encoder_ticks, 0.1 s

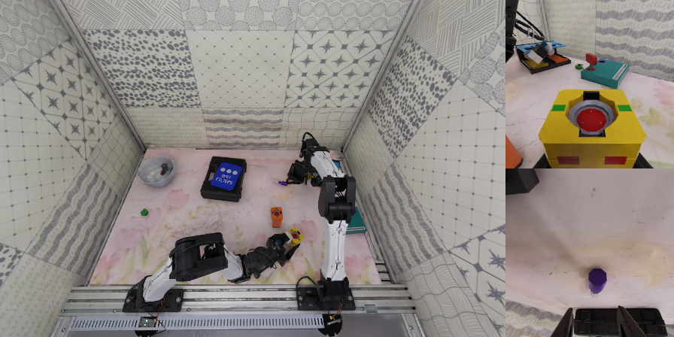R joints 1 133 114 -60 -25 111, 493 -228 58, 16 42 -89, -95 32 -1, 41. L joints -76 130 54 70 -20 -2, 185 -202 66, 56 -82 -11, -83 -56 1, 52. Camera -106 -40 878, 63 -1 -78, -1 -100 1
2060,3563,3348,1362,1766,3310,41,1183,3531,2663,2839,1822,2027,52

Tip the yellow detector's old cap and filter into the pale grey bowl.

2078,3588,3306,1424,1768,3325,43,1179,3587,2670,2911,1810,2041,40
